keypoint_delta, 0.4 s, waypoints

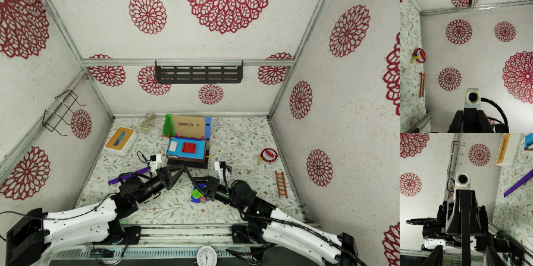R -18 611 266, -91 3 42, 10 99 14, 40. L -77 607 320, 83 -10 55, -2 -99 -14, 13. Camera 879, 0 77 64, 100 0 0

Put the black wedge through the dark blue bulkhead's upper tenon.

R484480475552510583549520559 L510497481454531558456505547
